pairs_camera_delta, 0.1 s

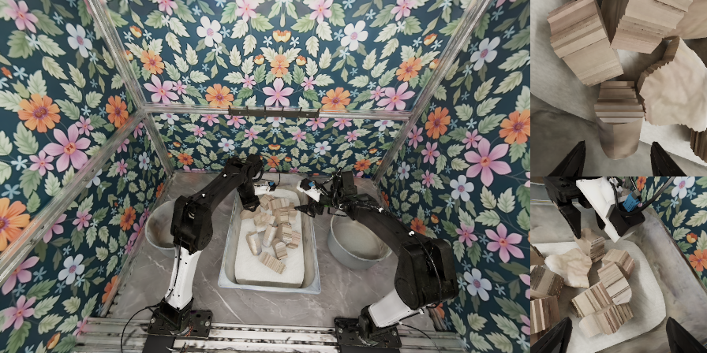R 140 87 819, -74 5 67, 35 -82 46, 79. L -60 117 889, 11 62 78, 33 72 -62, 54. Camera 865, 1 -69 -72

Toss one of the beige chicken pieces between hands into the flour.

R: position x=+0 y=+0 z=+0 rotation rx=+0.0 ry=+0.0 rz=-0.1 grip=+1 | L: position x=+7 y=+6 z=+12 rotation rx=+0.4 ry=+1.5 rz=-0.7
